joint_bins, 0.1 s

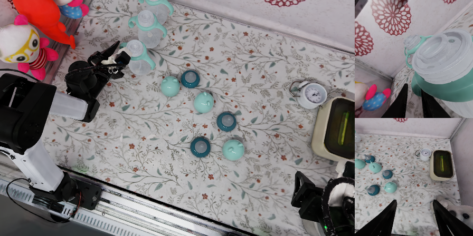R joints -5 46 52 -54 -7 -7, 236 -302 231, 69 6 -72, 9 -100 0, 72. L joints 3 118 35 73 10 44, 472 300 96, 98 -13 -15, -19 -72 -66, 27. Camera 156 7 762, 22 6 -97, 31 -95 1

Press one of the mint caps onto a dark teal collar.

132 129 128 128 130 131 199 129 122 121 128 128 128 77
